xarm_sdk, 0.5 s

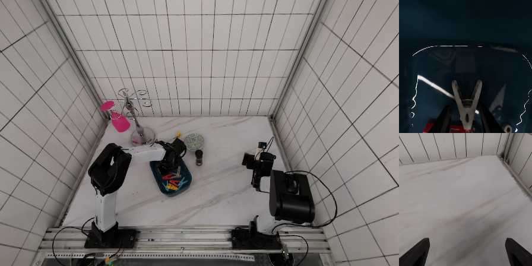R 376 -357 83, 89 -7 -44, -11 -99 -7, 93. L 325 101 18, 20 14 -97, 56 -83 0, 33. Camera -145 -74 870, 65 1 -76, 1 -100 -1
right.set_servo_cartesian([376.4, -356.8, 82.7, -171.6, -63.3, -13.6])
right.set_gripper_position(850)
left.set_servo_cartesian([325.2, 101.5, 17.5, -179.8, -13.9, 34.1])
left.set_gripper_position(299)

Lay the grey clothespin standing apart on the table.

left.set_servo_cartesian([327.9, 100.9, 19.0, -180.1, -14.0, 34.1])
left.set_gripper_position(306)
